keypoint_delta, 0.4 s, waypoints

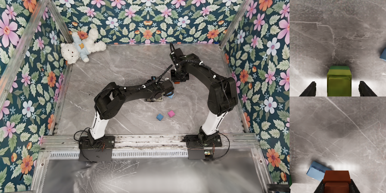R 196 849 548, 1 98 21, 100 -1 2, 30. L 46 914 467, -5 91 40, 100 5 2, 60. Camera 959, 0 89 46, 100 0 0

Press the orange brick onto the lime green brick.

R500500500530499501470500500 L489431501519490509509498516
